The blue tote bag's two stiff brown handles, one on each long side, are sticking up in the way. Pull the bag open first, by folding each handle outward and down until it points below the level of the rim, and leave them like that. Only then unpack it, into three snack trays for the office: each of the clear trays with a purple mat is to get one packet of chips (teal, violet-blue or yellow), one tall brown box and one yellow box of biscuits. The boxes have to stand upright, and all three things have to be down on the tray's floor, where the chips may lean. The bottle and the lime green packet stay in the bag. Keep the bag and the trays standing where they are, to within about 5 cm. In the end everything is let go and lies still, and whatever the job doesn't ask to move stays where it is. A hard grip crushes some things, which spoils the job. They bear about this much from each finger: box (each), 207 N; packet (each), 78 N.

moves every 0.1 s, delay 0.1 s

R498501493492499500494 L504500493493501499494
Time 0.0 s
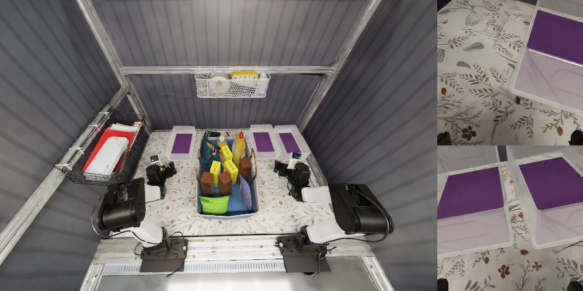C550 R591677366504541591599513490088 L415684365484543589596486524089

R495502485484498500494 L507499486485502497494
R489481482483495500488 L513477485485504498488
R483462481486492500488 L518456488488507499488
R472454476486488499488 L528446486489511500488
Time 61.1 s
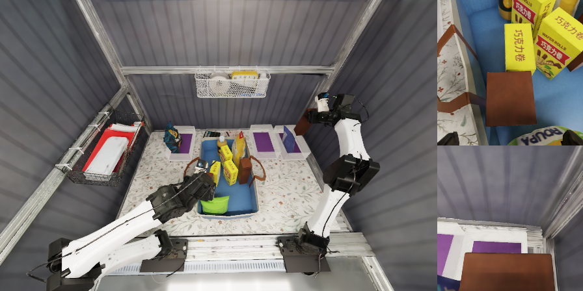C550 R625629413494558581600497509042 L481645321520569570596500472077

R497524504495500501500 L504517514
R500538507493500502500 L505523514500499501500
R501551510491500502500 L506525514
R500544508492500502500 L505519511
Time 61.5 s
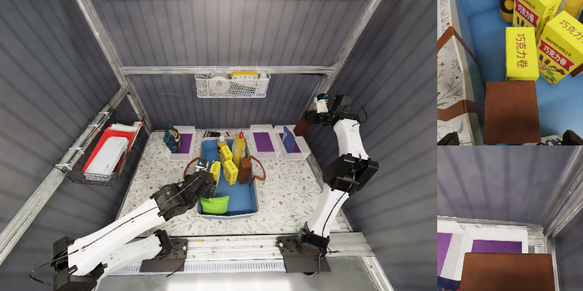C550 R626633414494560580600498509042 L482648324520568570596500473077

R500541507492500501500 L503517510
R500534505494500501500 L503514510
R500532505494500501500 L502516510
R499525504495500500500 L502515507
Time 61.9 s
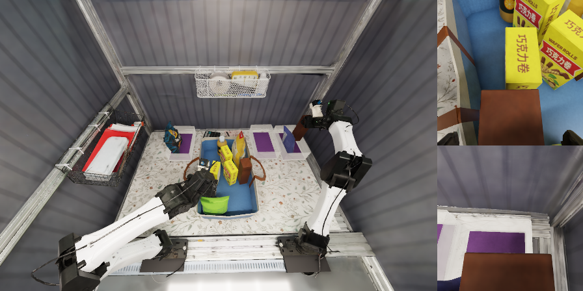C550 R627644416492565575600501509042 L483652327520568571597499474077

R500523504496500500500 L502514506
R500518504497500500500 L502513506
R500515504 L501515506
R500515504498500499500 L500515506
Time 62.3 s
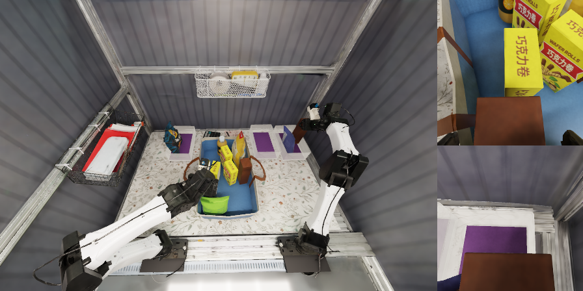C550 R627650417492568573600503509042 L483654328520567571596499474077

R499513504 L500514505
R499514503497500499500 L500514505
R499515503497500500500 L500516505499499502500
R498515503497500500500 L499517505
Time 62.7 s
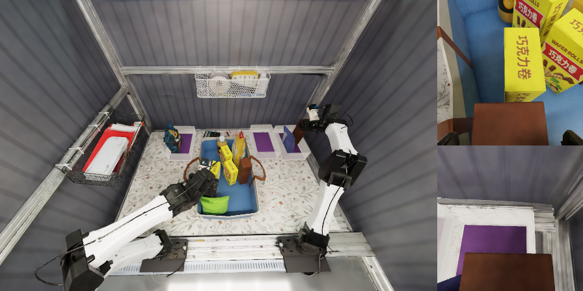C550 R628652418492568573600503509042 L484655329520567571596499474077

R497514501497500500500 L498516504
R497510501 L497513503
R497508500 L498510502
R497508500 L498509502
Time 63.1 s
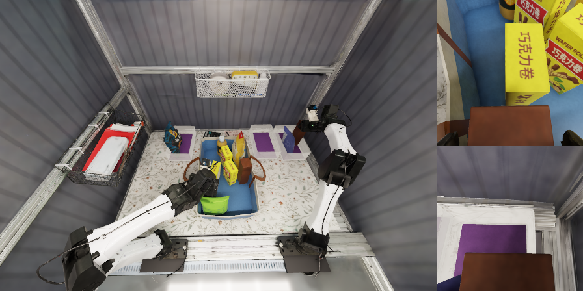C550 R628654418492569572600503509042 L484657330519568571597500474077

R497508500 L498509502
R497507500 L498508501
R497507500 L499505501
R498507500
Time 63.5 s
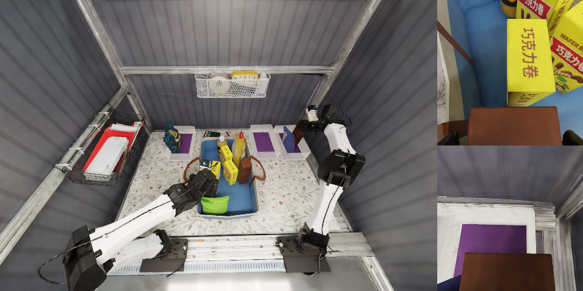C550 R627654418492569572600503509042 L483659330518569571597501475077

R499506500
R500504499
hold
hold
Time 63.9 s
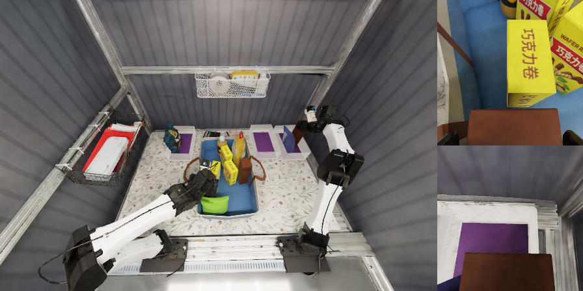C550 R627656419492570571600503509042 L483659331518568571597501475077

hold
R500500499499500500526 L500501499499500500494
R500500499499499500526 L500500499500500500494
R500500499500500500516 L500500500500500500488
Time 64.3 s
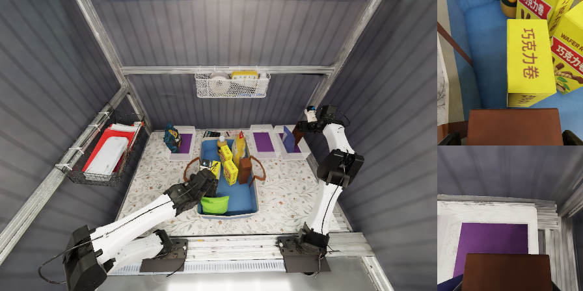C550 R627656419492570571600503509059 L483659331518568571597501474073

R500502498 L500500500500500500488
R499504497 L500500500500500500488
R499505496 L500500500500500500488
R499504497 L500500500500500500488
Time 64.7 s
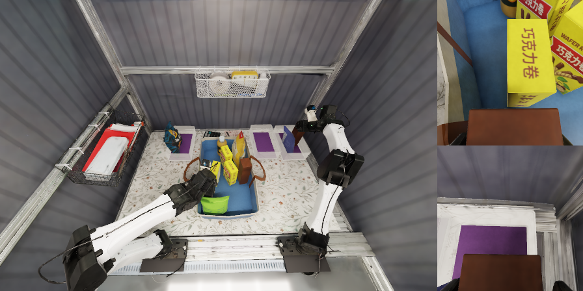C550 R627655419492569572600502509067 L483660331518568571597501474055

R499501497 L500500500500500500488
R499501497 L499500500500500500488
R499501497 L499500500500500500488
R499498498 L499500500500500500488
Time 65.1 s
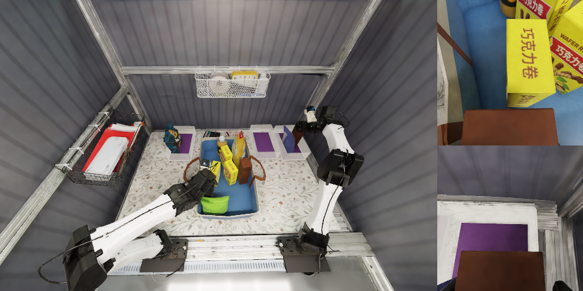C550 R627657419492570571600503509067 L483659331518568571597500474042

R500495499 L499500500500500500488
R500494500 L499500499500500500494
R500494500 L500500500500500500494
R501487490499500500500 L497488497498500502494
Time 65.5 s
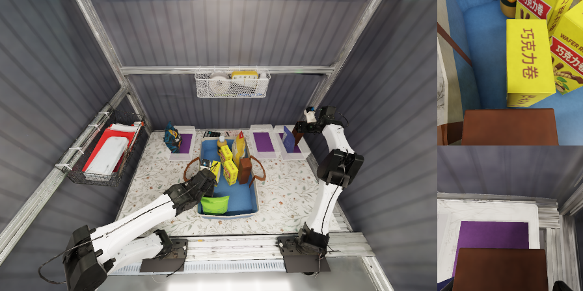C550 R627657419492570570600503509067 L483659331518568571597500474041

R501479480498500501500 L494476494496500504504
R500469472 L494461494495500503500
R498463469499500500500 L498447498
R495464467499501500515 L500441500498499498500
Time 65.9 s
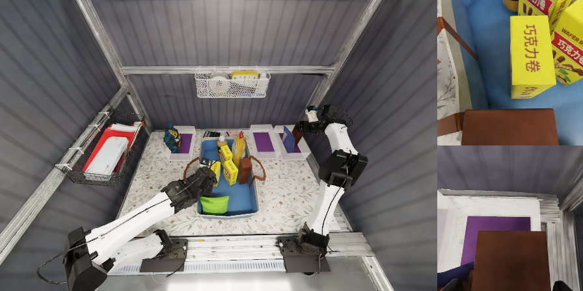C550 R626651414492571569600504508067 L482654329516572567596503474041

R490469468498501501515 L499444499497499498500
R481480468496502501508 L498448498494499499500
R474486469496503502500 L497451496493499498500
R478494476496504502500 L497463496494499498500
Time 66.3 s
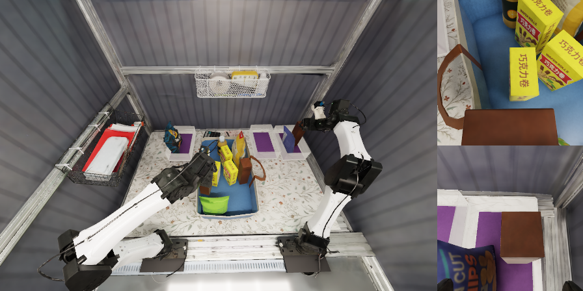C550 R623639404493571570600503507081 L482637330517574565596501474041

R471497481496503502500 L497467496494499498500
R469499484496503501500 L497468497494499499500
R464502481496504502500 L499463500495499498500
R474501486497503501500 L499469500497499497500
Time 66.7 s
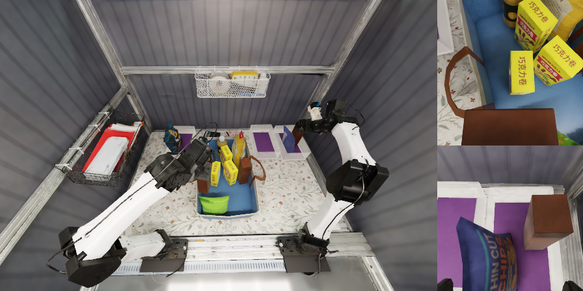C550 R612636397492573568600505506081 L482627330517578560597499474041

R474498487498504501500 L497470503497500497500
R474497488498504501500 L496470508497500497500
R467500484497504501500 L497464514498501496500
R473500488498503501500 L499471509500502497500
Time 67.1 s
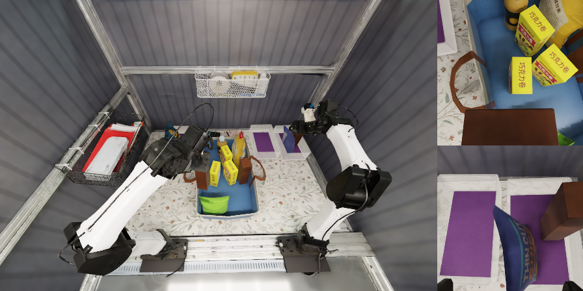C550 R602635392492574567600506506081 L480619333517580557597496476041

R473500488498504501500 L497475514502502497500
R473501487497505501500 L494478521503502498500
R468503485496505501500 L492474534505500497500
R474503488497504501500 L496477527505501497500
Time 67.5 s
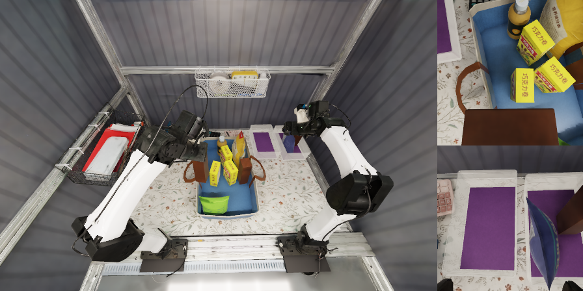C550 R591633389491574566600507505081 L478613339518580557597495477042

R475503488497504501500 L496481528506502498500
R475504488497504501500 L493484529507501498500
R469505487497504500500 L489483538509500498500
R472505488497503500500 L492483534510500498500
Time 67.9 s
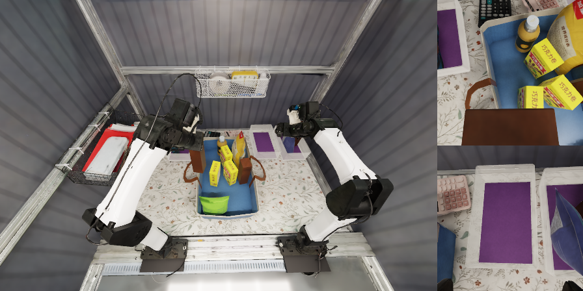C550 R580632385490575565600509505081 L473611349516579559598495479042

R472504488497503500500 L494483538512500497500
R473504488497504500500 L494482541514500496500
R468504487497504500500 L491483547516499496500
R473504488497503500500 L494483542514499497500
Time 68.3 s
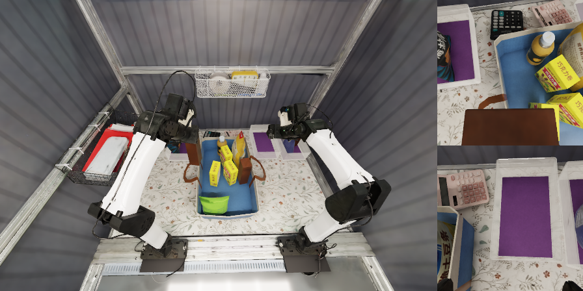C550 R566632381488576564599510507081 L467611360514576564598497483042

R473503488497503500500 L495487542514500498500
R473502489497504500500 L494490544513500498500
R467500488498504500500 L490489548515499498500
R473498492499503501500 L493488540513499498500
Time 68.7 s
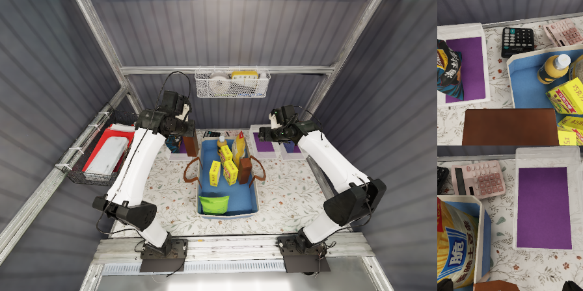C550 R556632376487578561599511507081 L463612370512572568599498485042

R473500494500504501500 L494489540513500498500
R473503494499505500500 L495490541513500498500
R467505493499505500500 L491490545514499498500
R471505495499503500500 L493489538512499498500
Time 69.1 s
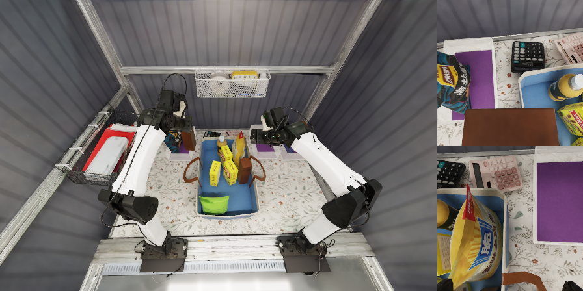C550 R545631372485577561599513508081 L458614380509569572599500488042

R473515497498503499500 L494490540512499498500
R473523498497504498500 L493490543513500498500
R468527497497503497500 L491488549515499498500
R472531499497502497500 L489487552516499498500
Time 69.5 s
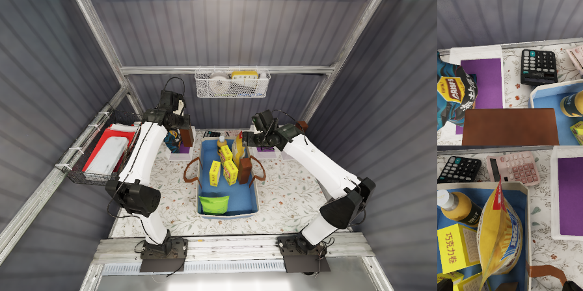C550 R535632368483578561599515509081 L453620389507568573600500491042

R482532503498503497500 L491484553517499498500
R490533508498504497500 L493483552518499498500
R495528509499504497500 L498477540517500498500
R497522510499503497500 L496480537515500498500
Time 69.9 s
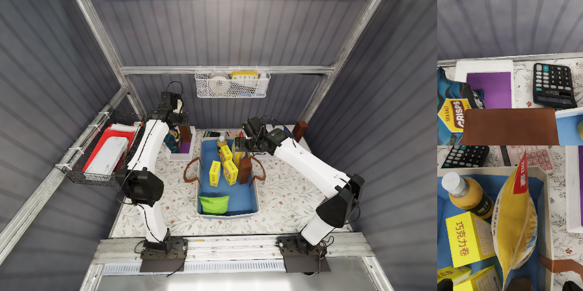C550 R528638366483579559599514509081 L448626402504565576600501494042

R498516508500503497500 L495481536514500499500
R498513508500502497500 L493483537514499499500
R498513507500502497500 L493486534513499500500
R498513507499502497500 L497483527512500499500
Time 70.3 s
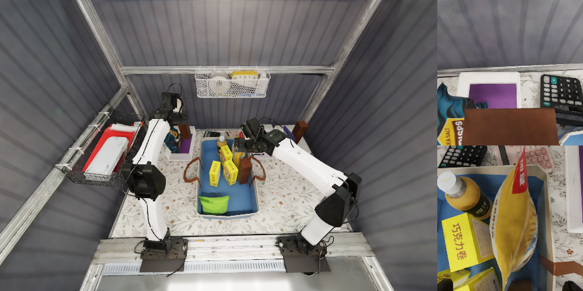C550 R528640367484579559599514508081 L445630410502562578600501496042

R498512506499502498500 L498479524512500500500
R499507504 L498474522512500500500
R500500502 L498474521512500500500
R500497501 L497476519511500500500
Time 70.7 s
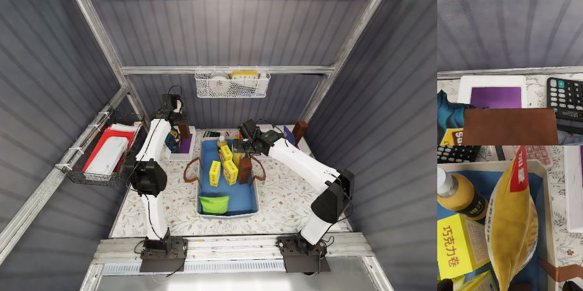C550 R527644368487581558599511506081 L443633414501562578600502497042

R500497500 L497479517510500500500
R500498499 L498480517510500500500
R500498499 L498479517510500500500
R500498499 L499478517510500500500
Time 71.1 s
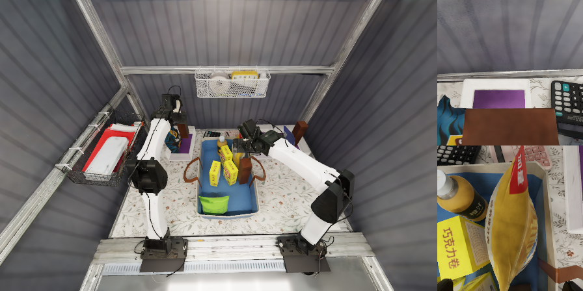C550 R527643368487580558599512506081 L441635416500562578600503497042

R500498499 L499476516511500500500
R500498500 L500476513510500500500
R500498500 L500475511510500500500
L500476511510500500500
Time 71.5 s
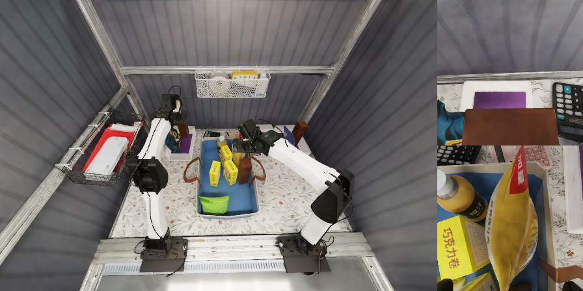C550 R527643368487580558599512506081 L441635417500562579600503498042

L501476511510500500500
R500498500 L501476511510500500500
L501477510509500500500
L501481508507500500500
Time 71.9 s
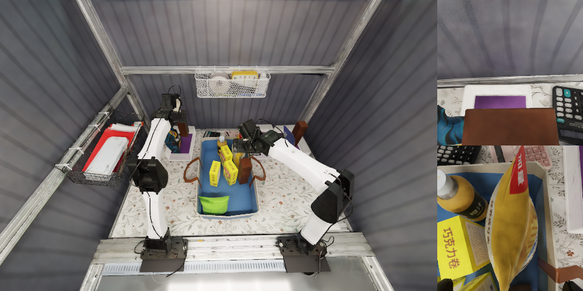C550 R527643368487580558599512506081 L441632419500559581600503498042

L501489505505500500500
L501498502
L501505500
L501507498
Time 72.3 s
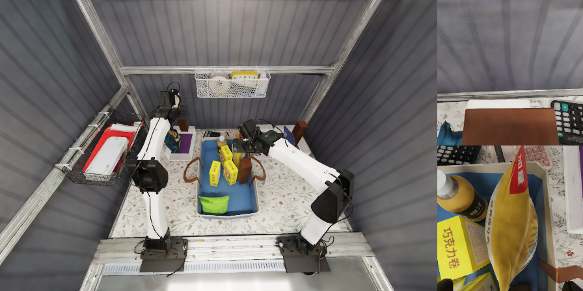C550 R527643368487580558599512506081 L441627421500553585600503498042

L501508498
L501506498
L501501498
hold
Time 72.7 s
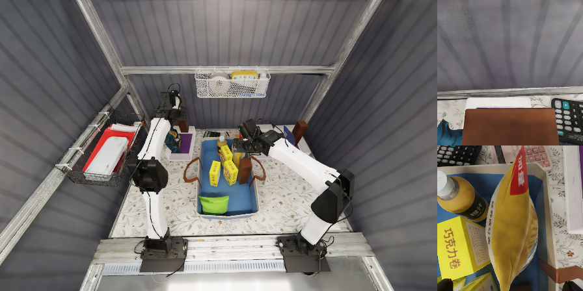C550 R527643368487580558599512506081 L441629421500554584600503498042

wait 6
R501504503 L500504500498500500500
R501508507501500500500 L500509502
R500513510 L500519505496500500500
R498519512 L501528509495500500500
R499526513 L501542512492500500500
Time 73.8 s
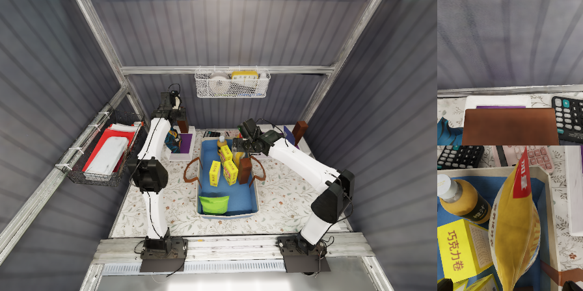C550 R527643369486579560599513506081 L441630421500556583600503498042

R499533513 L501550514491500500500
R499530511498498497500 L500536511494500500500
R498531510498498497500 L503528509495500500500
R499528509498499498500 L505519508497500499500
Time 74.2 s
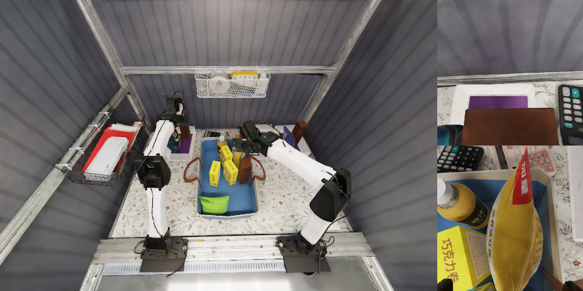C550 R526646372485578560599514507081 L441645423500563577600504497042

R499528509498499498500 L507519508498500499500
R500527507498499497500 L505517506
R500527507498499497500 L505518506497500500500
R501527506498499497500 L506519507
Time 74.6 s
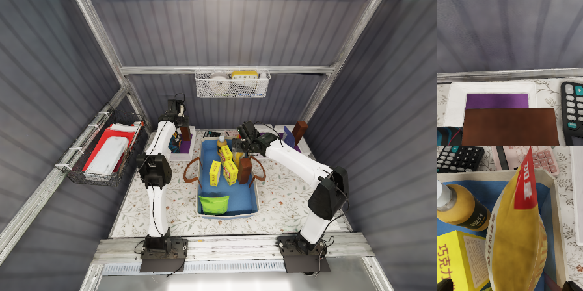C550 R526648373485578561599514507081 L442649424500565576600504497042

R501527507497500497500 L506520507
R501527506497500497500 L506518505497500499500
R501526506497500497500 L505513505
R501525505498500498500 L503514506
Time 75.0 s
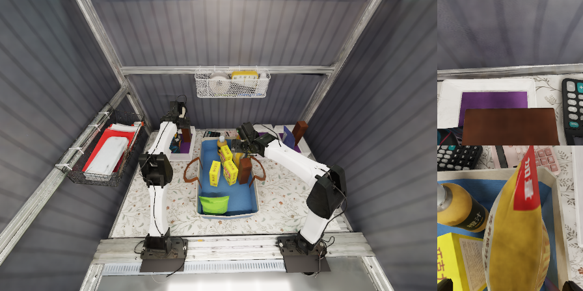C550 R525651375485578560599513507081 L443653425500567574600504496042

R501525506498500498500 L503514505498500499500
R502528506497500497500 L503513506
R502526505497499497500 L503510505
R502524503497499497500 L502506505
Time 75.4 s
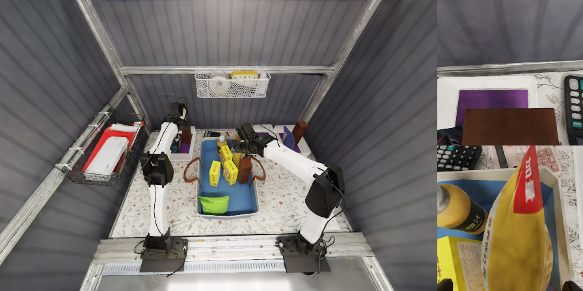C550 R525653376485578560599513507081 L443657426500568573600504496042

R502521502497499497500 L502503504
R502520502497500497500 L502502504
R502520502497500497500 L502503504
R502520502497500497500 L502503504
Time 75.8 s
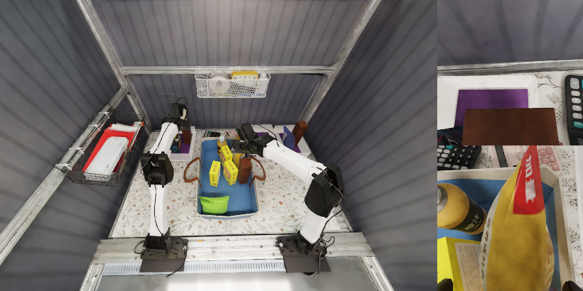C550 R525654376485579560599513507081 L443657426500568573600504496042

R502518501498500498500 L502502504
R502512500 L501502502
R501504500 L501500501
R499499502
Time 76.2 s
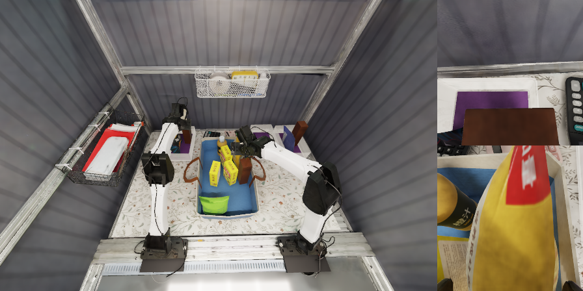C550 R526659376487580558599511507081 L443658427500568573600503497042

R499498502
R500499501
hold
hold
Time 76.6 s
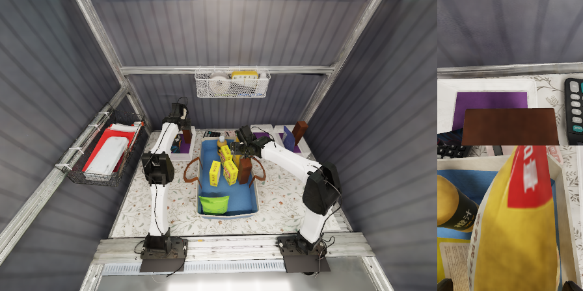C550 R526658376486580558599512507081 L443658427500568573600503497042

hold
R500499500500500500494 L500501499499500500526
R500499500500500500494 L500501499499500500526
R500499500500500500488 L500502499499500500516
R500499500500500500488 L500509497
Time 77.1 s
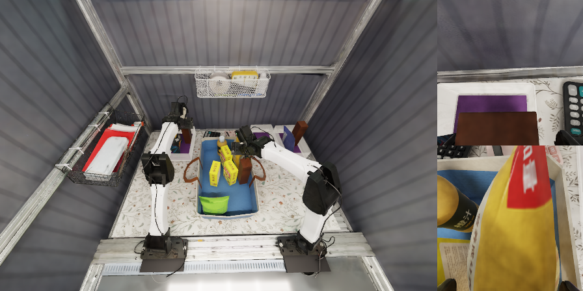C550 R526658376486580558599512507074 L443655428500566575600503497067

R500499500500500500488 L500511497497500500500
R500499500500500500488 L500511497497500500500
R500499500500500500488 L500511496497500500500
R500499500500500500488 L500509497
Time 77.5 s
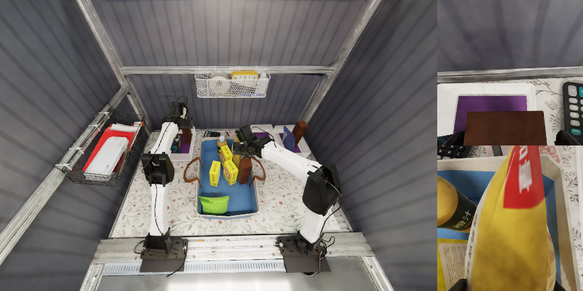C550 R526659376487580558599512507056 L443656427500567574600503497067

R500499500500500500488 L500505498
R499499500500500500488
R500499500500500500488
R500499500500500500494
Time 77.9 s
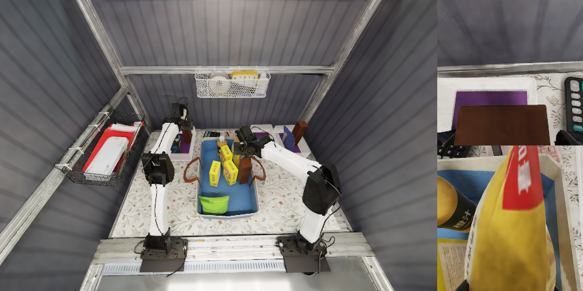C550 R526659376487580558599512507049 L443658427500568573600503497067

R500499500500500500494 L500498500
R502486496498500499494 L500491491499500500500
R504474491496499498504 L501484482498500500500
R504459491496499499500 L501472474
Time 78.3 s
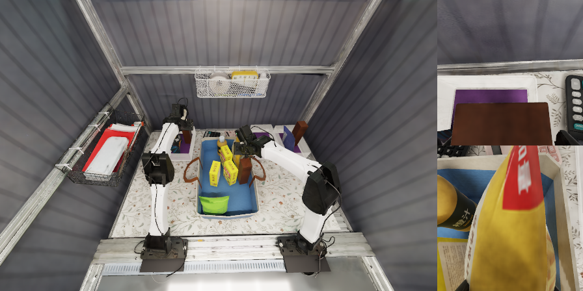C550 R526657376487581557599511507049 L443660426500570571600503497067

R503450492 L502455469
R504449491498500501500 L503443466503500500500
R504453489497500502500 L504443463504500500500
R506460488496500502500 L507457458502500500500
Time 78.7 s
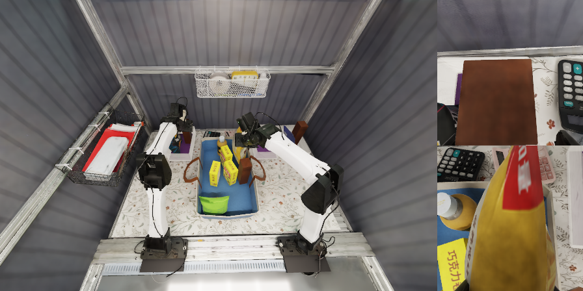C550 R526639376485580558599513508049 L444653417501571570600502496067

R506464489496501503500 L510472454499501500500
R506475490496501502500 L509481463
R508477493498501503500 L511485466499500501500
R509477496499501503500 L512488464499500501500
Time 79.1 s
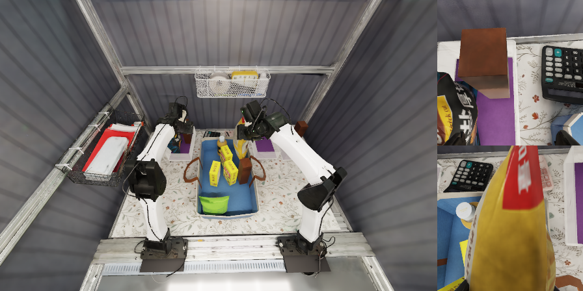C550 R527625374483580558598515508049 L449646404503573569600502494067

R509473500501501504500 L515489459498501501500
R506478501501501504500 L510485471
R509479505504501503500 L510483472
R512480511505501503500 L511487468500499501500
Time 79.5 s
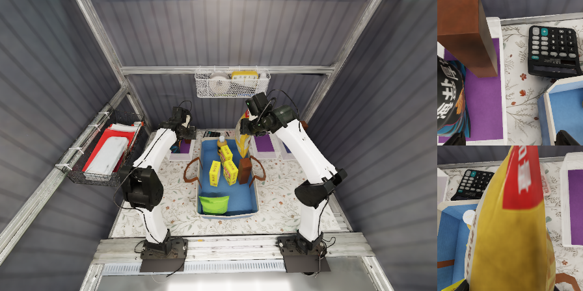C550 R529618375481578560598519507049 L454646394505575566600501491067

R515476518508502503500 L515491461499500501500
R521475524511502503500 L520488460499501500500
R525479525512502502500 L519488459499501500500
R526480526513501502500 L517490461499501500500
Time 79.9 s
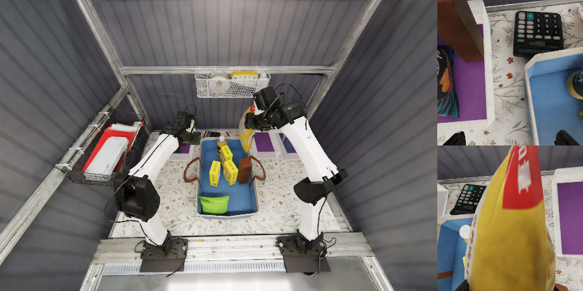C550 R535614380482575564598519505049 L461646383507576564599501488067

R531480522514501502500 L517493460499501501500
R535475516516500502500 L517496460498501501500
R537471512517500502500 L517497460
R537472513518500502500 L517497461498500501500
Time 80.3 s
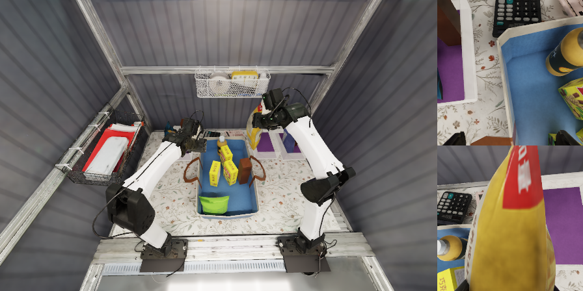C550 R547619387487574566599516502049 L470645371510578562599500484067

R535478515517499502500 L516498462498500501500
R534486515516499501500 L515499462497500501500
R521484512514498501500 L507498472
R519485513513497501500 L508499471498499501500
